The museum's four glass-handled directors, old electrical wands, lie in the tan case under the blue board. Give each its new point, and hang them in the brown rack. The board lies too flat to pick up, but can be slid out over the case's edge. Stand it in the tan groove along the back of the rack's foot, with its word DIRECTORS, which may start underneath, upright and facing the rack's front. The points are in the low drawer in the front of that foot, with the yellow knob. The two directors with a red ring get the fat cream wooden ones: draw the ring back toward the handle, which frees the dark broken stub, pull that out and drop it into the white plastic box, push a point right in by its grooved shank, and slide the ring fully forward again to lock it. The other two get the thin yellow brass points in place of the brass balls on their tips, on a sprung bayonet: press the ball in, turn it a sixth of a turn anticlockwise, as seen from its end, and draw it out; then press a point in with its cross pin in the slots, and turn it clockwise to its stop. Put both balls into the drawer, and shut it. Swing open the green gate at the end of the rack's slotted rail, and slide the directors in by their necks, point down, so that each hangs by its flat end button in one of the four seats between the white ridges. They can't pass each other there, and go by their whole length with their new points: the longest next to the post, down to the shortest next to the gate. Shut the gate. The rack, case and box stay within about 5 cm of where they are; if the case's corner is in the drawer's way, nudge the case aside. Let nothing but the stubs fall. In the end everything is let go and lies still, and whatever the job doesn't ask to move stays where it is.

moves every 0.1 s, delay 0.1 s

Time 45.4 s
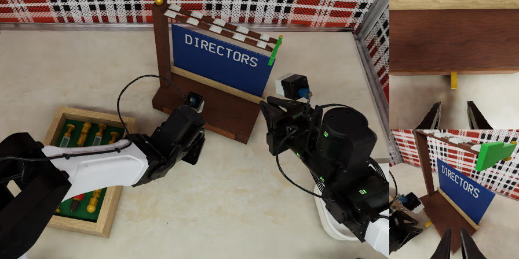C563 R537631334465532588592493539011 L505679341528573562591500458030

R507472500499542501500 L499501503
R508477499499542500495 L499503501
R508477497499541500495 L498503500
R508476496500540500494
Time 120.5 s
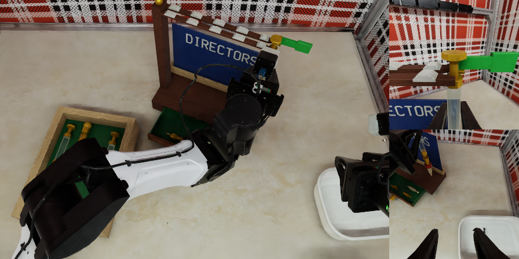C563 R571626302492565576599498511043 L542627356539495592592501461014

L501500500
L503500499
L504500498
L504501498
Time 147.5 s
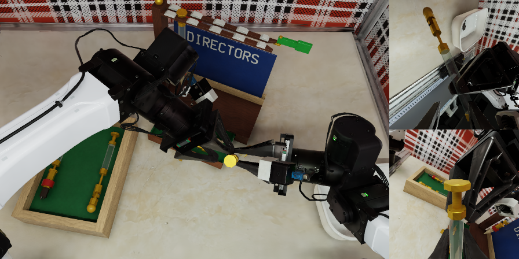C563 R522635307404517522511450586014 L518633306572565474567426499032

R515494522480512512490 L509528497524496517500
R516493525481513511490 L509530492522497517500
R517492527482515511490 L510531487521499518500
R516496522480513511490 L510526498524496516500
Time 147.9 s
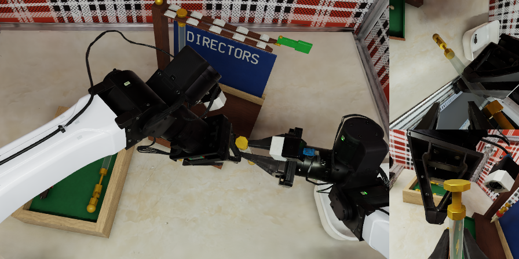C563 R527635313406513530526474593014 L523638301560579493577440480032

R515500520478512511490 L506521509527494515500
R516502520478512511490 L504520512529493514500
R516503520477512511490 L504519511529493514500
R516503519477513511490 L505518511530493514500
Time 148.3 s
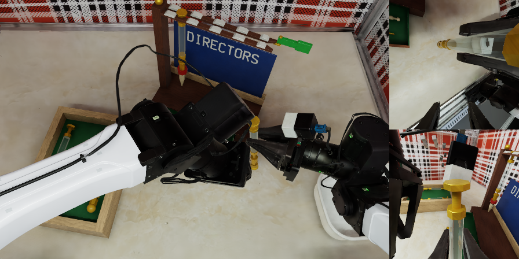C563 R531636318408511538538498592014 L526642300550585513584455468032

R516503519477513511490 L505516512530493514500
R517503520478513511490 L506517513531493514500
R517504521477513511490 L505521513530493515500
R517503521478513511490 L505526513530493517500
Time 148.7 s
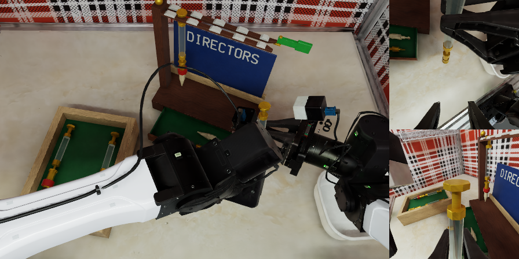C563 R535638323412512546548524585014 L530642298543583536587472460032

R517501522478513511490 L505530513530493517500
R518499523479513511490 L504529513530493517500
R518498524478513511490 L503527515529493516500
R518498524478513511490 L504524516529493515500
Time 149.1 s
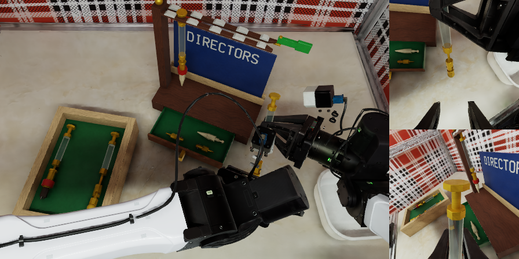C563 R539639327416515552553544573014 L533646298534577553590490457032

R518499523478512511490 L503526522524494513500
R517501521479512510490 L502527524519495511500
R513501517483509508490 L500525523514495509500
R512501515484509507490 L498520517510496507500
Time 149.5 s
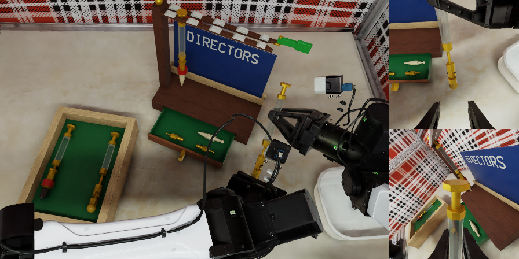C563 R544640333421519558555564554014 L537651301527568568591506458032

R513500515485509507490 L496517513508496507500
R513499516485509507490 L494515511506496506500
R511499513489507505490 L493516510506496506500
R509499512491506504490 L493516509505496506500
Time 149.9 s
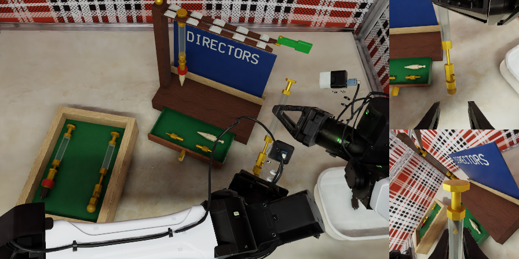C563 R546641336424523560554574540014 L537651302527567569591507458032

R509499511491506504490 L493517509505496506500
R510499512491506504490 L493516508504497506500
R510498513491506504490 L494512506503498505500
R510498512492506504490 L496504504502498502500
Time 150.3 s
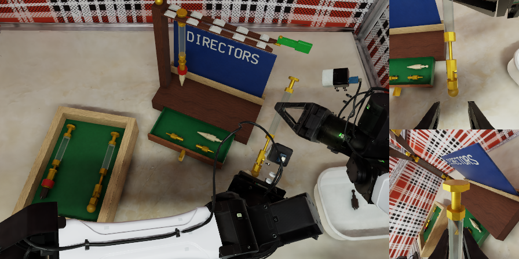C563 R548642338425526561553579531014 L536656304522566572591513460032

R507498509494504503490 L499498502
R506497507497503502490 L500497500
R505496506
R504495506
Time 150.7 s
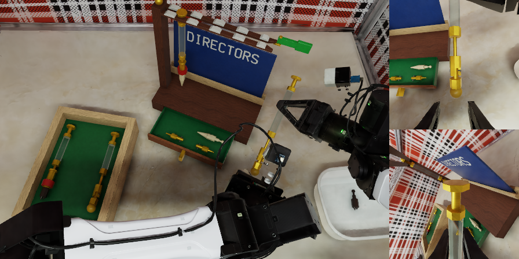C563 R549642339426527562552582526014 L535655304521565573591514462032

R504495506
R504495506
R503496505
R502497503
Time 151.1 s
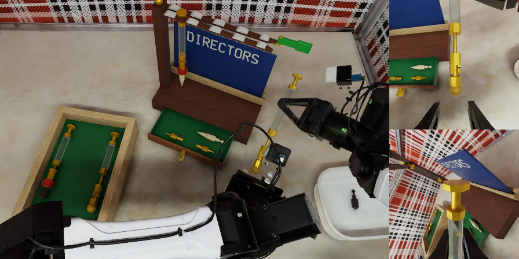C563 R550641340427527563552582525014 L535655304521565573591514462032

hold
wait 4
L503503506500501499500
L506507513501502498500
L507511518501502498500
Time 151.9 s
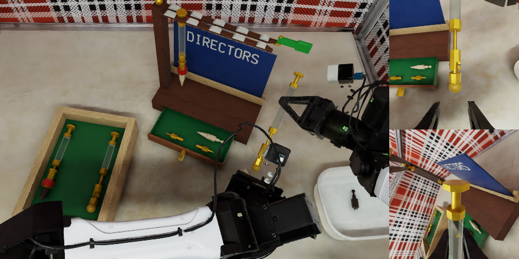C563 R550641341427527563552582525014 L536655305521564574592513462032

L507516519
L507521515
L507522510498503501500
L505517505498503501500
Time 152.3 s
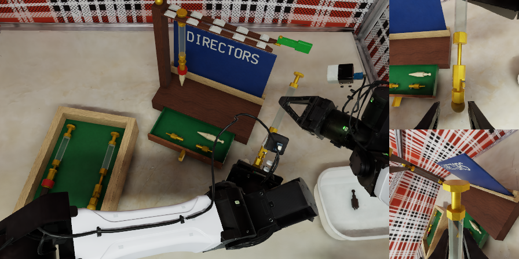C563 R550641341427527563552582525014 L537657311522563575592512463032

L504512502499503501500
L503510501
L502510500
L501511500
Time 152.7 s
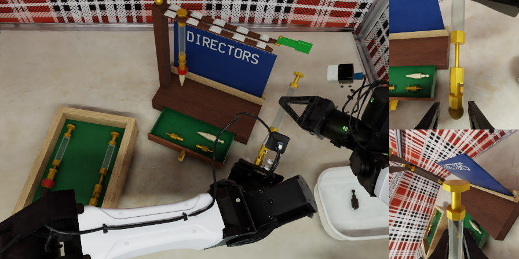C563 R550641341427527563552582525014 L538658312523563574592511462032

L501511500
L500510500499502501495
L500508500499501501495
L500503501499500500492
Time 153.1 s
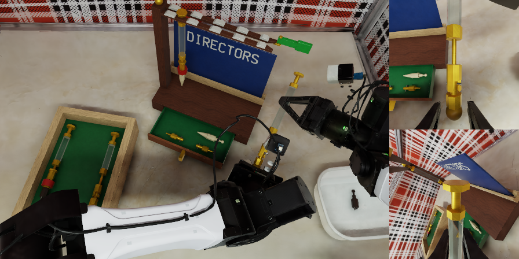C563 R550641341427527563552582525014 L538660311523564573591512460028

L501500501500500500492
L501498500500500499492
L501497500500500499492
L500497500500500499492
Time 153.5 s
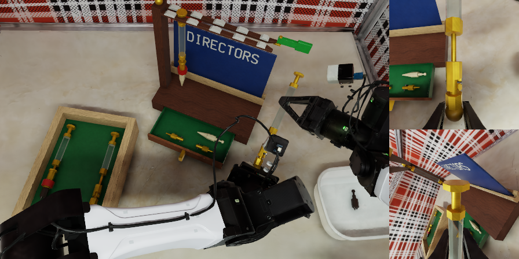C563 R550641341427527563552582525014 L538661311523564573591512460019

L500497501500500500492
L500497500500500500495
L500498500500500500495
L503494505500500500506
